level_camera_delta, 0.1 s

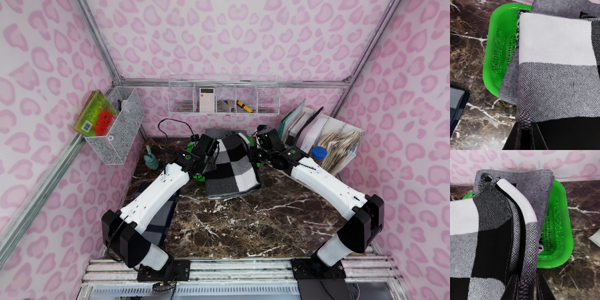R 116 624 518, -29 67 69, 95 24 18, 17. L -91 638 470, -1 79 62, 97 -15 21, 9. Camera 882, 0 76 65, 100 1 0

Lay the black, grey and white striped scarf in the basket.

R476498565500500501483 L494489584507507490492
